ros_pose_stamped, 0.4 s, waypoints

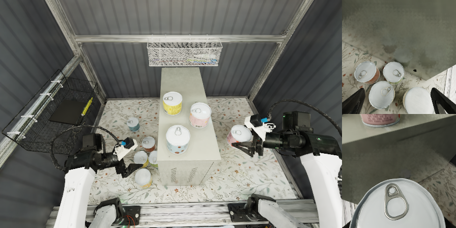R 226 -208 301, 43 78 -46, 87 -49 -1, 74. L 199 209 199, 35 -75 -56, -90 -43 1, 91. Camera -51 60 794, 63 -1 -77, -2 -100 -1
right_pose: {position: {x: 0.2263, y: -0.2084, z: 0.3013}, orientation: {x: -0.738, y: -0.432, z: -0.445, w: 0.266}}
right_gripper: {position: 0.0739}
left_pose: {position: {x: 0.1995, y: 0.2088, z: 0.1989}, orientation: {x: 0.750, y: -0.467, z: 0.393, w: 0.254}}
left_gripper: {position: 0.0907}

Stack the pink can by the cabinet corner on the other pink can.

right_pose: {position: {x: 0.2412, y: -0.1758, z: 0.4538}, orientation: {x: -0.764, y: -0.371, z: -0.471, w: 0.237}}
right_gripper: {position: 0.0334}
left_pose: {position: {x: 0.2434, y: 0.2498, z: 0.0853}, orientation: {x: 0.674, y: -0.495, z: 0.441, w: 0.326}}
left_gripper: {position: 0.0914}
